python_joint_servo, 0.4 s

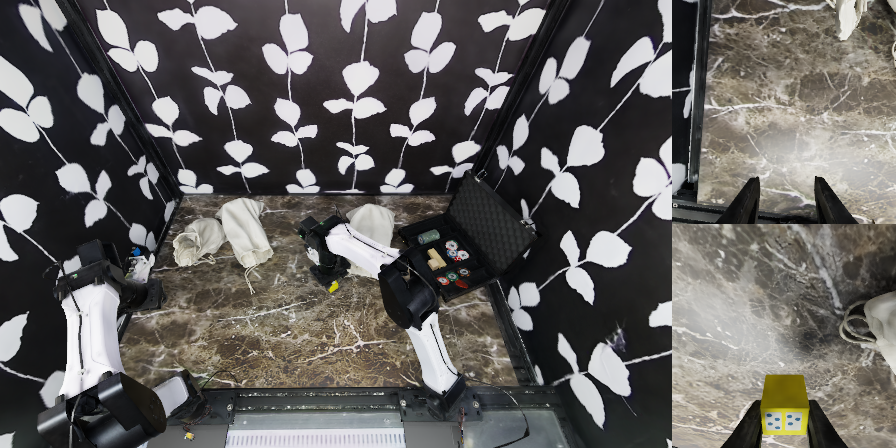R joints 42 125 105 -72 1 5, 312 -37 71, -3 -3 -100, 58 -81 1, 28. L joints 31 65 61 -67 8 21, 212 407 173, 32 4 -95, 14 -99 0, 40. Camera -120 -39 877, 63 -1 -77, -1 -100 1
right.servo_j([0.735, 2.178, 1.833, -1.265, 0.013, 0.084])
right.gripper.move(0.028)
left.servo_j([0.534, 1.141, 1.066, -1.173, 0.136, 0.375])
left.gripper.move(0.040)

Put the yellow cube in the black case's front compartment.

right.servo_j([0.591, 2.061, 1.771, -1.296, 0.012, -0.029])
right.gripper.move(0.022)
left.gripper.move(0.041)
